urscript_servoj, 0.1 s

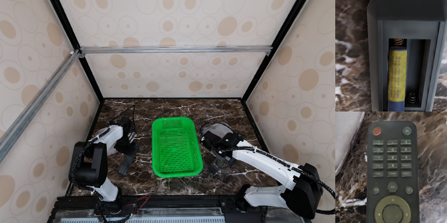R joints 42 74 56 -73 35 93, 209 -245 152, 38 -43 -82, -76 -64 -1, 73. L joints -5 93 57 -56 -1 14, 258 284 56, -3 2 -100, -33 -95 -1, 16. Camera -129 65 881, 65 -1 -76, -1 -100 1
servoj([0.7416, 1.2829, 0.9770, -1.2776, 0.6132, 1.6213]) # right
rq_move(55) # right
servoj([-0.0909, 1.6256, 0.9965, -0.9782, -0.0214, 0.2379]) # left
rq_move(211) # left

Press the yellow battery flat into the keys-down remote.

servoj([-0.0584, 1.4540, 0.8258, -0.7415, 0.0446, 0.2771]) # left
rq_move(212) # left
